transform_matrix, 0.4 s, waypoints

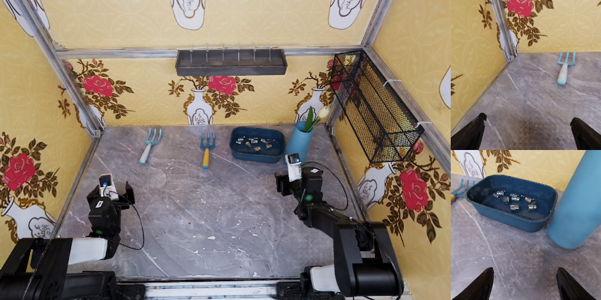R 378 -276 116, 88 17 -45, 21 -98 3, 69. L 329 351 125, 93 30 -21, 27 -95 -16, 92. Camera -133 -52 875, 64 0 -77, -2 -100 -1
right matrix: 0.432 0.210 0.877 0.378 0.124 -0.977 0.173 -0.276 0.893 0.034 -0.449 0.116; gripper: 0.069
left matrix: 0.244 0.270 0.931 0.329 -0.089 -0.950 0.299 0.351 0.966 -0.156 -0.208 0.125; gripper: 0.092

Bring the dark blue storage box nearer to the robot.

right matrix: 0.447 0.537 0.716 0.408 0.437 -0.829 0.349 -0.222 0.781 0.157 -0.605 0.121; gripper: 0.055
